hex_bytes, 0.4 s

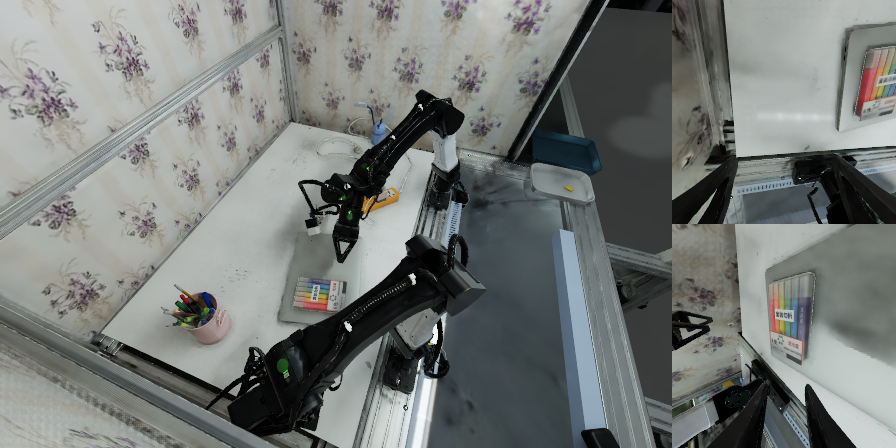R 12 664 435, -20 71 -67, 8 70 71, 39. L -52 640 129, -1 98 22, 23 -21 95, 94. Camera 770, 0 77 64, 100 0 0

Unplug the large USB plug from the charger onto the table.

80180881480D806807940800800800800800800009
